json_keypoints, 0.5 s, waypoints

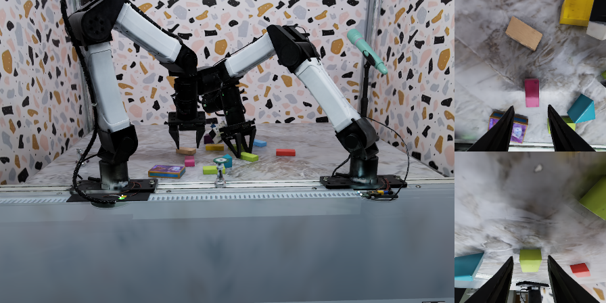R 242 -27 21, -21 -22 -95, 72 -70 0, 52. L 188 138 64, 26 2 -97, 6 -100 0, 50. Camera -866 68 347, 96 -4 -28, -4 -100 0
{"right": {"points": [267.2, -0.6, 135.1, 216.0, -2.3, 20.9, 267.3, -52.1, 21.0]}, "left": {"points": [156.9, 135.7, 179.6, 190.0, 102.6, 63.6, 185.5, 172.7, 63.6]}}

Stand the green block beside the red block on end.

{"right": {"points": [266.4, -2.0, 133.2, 216.8, -2.6, 18.3, 267.4, -52.5, 18.7]}, "left": {"points": [156.9, 135.7, 179.6, 190.0, 102.9, 63.6, 185.5, 172.4, 63.6]}}
